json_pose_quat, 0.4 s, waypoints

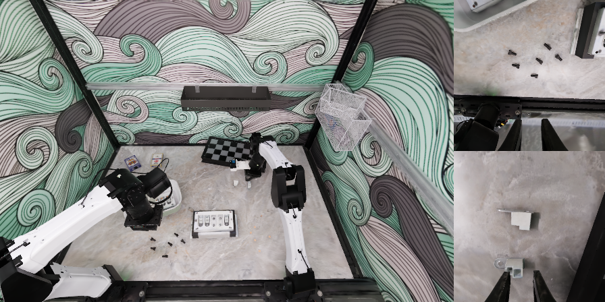R 467 -174 59, 0 27 -96, 100 0 0, 24. L 156 177 200, 0 1 -100, 4 -100 -1, 21. Camera -123 -65 854, 69 -1 -72, 0 -100 1
{"right": {"position": [0.467, -0.174, 0.059], "rotation": [0.097, -0.700, -0.701, -0.095], "gripper": 0.024}, "left": {"position": [0.156, 0.177, 0.200], "rotation": [0.005, -1.000, -0.020, -0.001], "gripper": 0.021}}

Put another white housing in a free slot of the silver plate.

{"right": {"position": [0.465, -0.180, 0.049], "rotation": [0.003, -0.710, -0.704, 0.001], "gripper": 0.023}, "left": {"position": [0.156, 0.178, 0.200], "rotation": [0.001, -1.000, -0.018, -0.003], "gripper": 0.020}}
